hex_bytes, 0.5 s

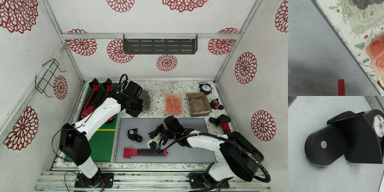R 35 807 357, -77 60 21, -38 -70 61, 14. L -24 694 462, 39 87 30, 46 -46 76, 5. Camera 892, -1 77 63, 100 1 0

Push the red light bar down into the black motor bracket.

7FC8018007FA80780DD8A8017FE805800800800FFF
